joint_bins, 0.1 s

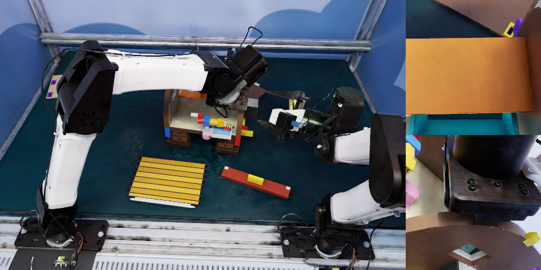R joints -5 70 15 46 -64 -65, 276 -175 170, 50 86 -8, 51 -22 83, 72. L joints -58 118 99 -38 -33 -40, 343 -81 140, 69 -9 -72, -14 -99 -1, 11. Camera -296 -34 686, 67 3 -74, 4 -100 0

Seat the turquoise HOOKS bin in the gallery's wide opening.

128 128 128 128 128 128 193 129 129 132 123 131 128 0
